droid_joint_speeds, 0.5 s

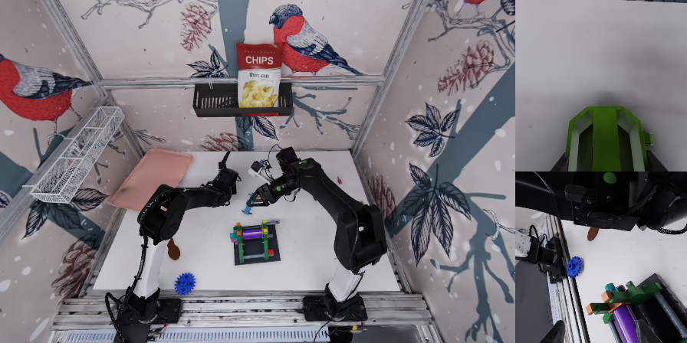R joints 21 99 85 -57 -54 -18, 293 -41 222, -13 83 -55, 70 -32 -64, 47. L joints -30 129 81 3 -29 -24, 515 97 34, 78 11 -62, 12 -99 -3, 52. Camera -127 -58 881, 64 0 -77, -1 -100 -1

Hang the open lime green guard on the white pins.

[0.00, 0.00, 0.00, 0.00, 0.00, 0.00, 0.51, 0.10, -0.19, 0.42, -1.45, 0.71, -0.32, 0.88]
